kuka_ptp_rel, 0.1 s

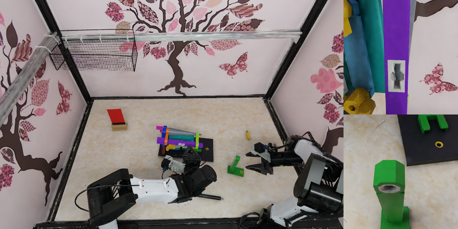R joints -28 91 53 -68 -53 -111, 246 -285 111, 23 78 -58, 96 -27 2, 56. L joints -71 100 54 11 -66 -117, 275 -17 160, 97 -1 -23, 23 -10 97, 28. Camera -126 64 894, 64 -1 -77, -3 -100 0

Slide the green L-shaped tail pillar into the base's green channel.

R: PTP_REL {A1 -0.27, A2 0.38, A3 -0.61, A4 0.32, A5 -0.23, A6 -0.84}
R: GRIP(56.9)
L: GRIP(27.9)
